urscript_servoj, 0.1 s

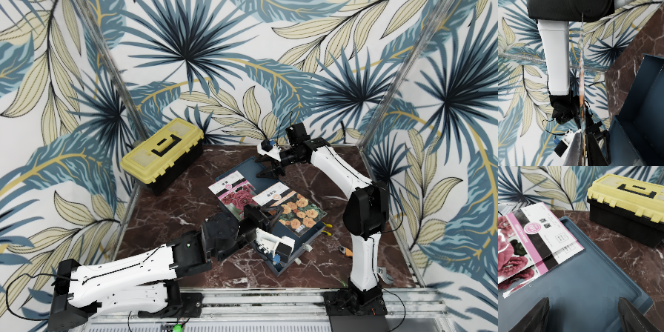R joints 22 120 111 -49 -54 -54, 407 12 237, -4 89 -46, 100 5 1, 69. L joints -72 57 51 1 -16 76, 167 -25 356, 57 -81 -12, -26 -4 -96, 3. Camera -114 62 894, 63 -2 -78, -1 -100 1
servoj([0.3810, 2.1026, 1.9362, -0.8481, -0.9479, -0.9466]) # right
rq_move(58) # right
servoj([-1.2498, 0.9873, 0.8892, 0.0088, -0.2876, 1.3276]) # left
rq_move(246) # left

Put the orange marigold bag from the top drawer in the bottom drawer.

servoj([0.3804, 1.9863, 1.8968, -0.8239, -0.9387, -0.9037]) # right
rq_move(56) # right
servoj([-1.1310, 0.8919, 0.7946, -0.1351, -0.1947, 1.3895]) # left
rq_move(255) # left
